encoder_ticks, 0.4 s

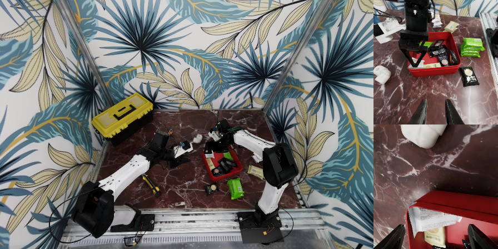R joints 22 106 75 -43 -20 11, 344 -103 67, 8 40 -91, 26 -89 -37, 80. L joints -29 77 51 -21 41 35, 251 42 173, 12 -83 -55, -99 -16 2, 22. Camera -109 70 895, 62 -3 -78, -2 -100 2
2294,3255,2901,1553,1824,2168,80,1721,2924,2630,1814,2516,2448,22

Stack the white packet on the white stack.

2296,3269,2884,1586,1834,2183,81,1721,2924,2630,1814,2516,2448,22
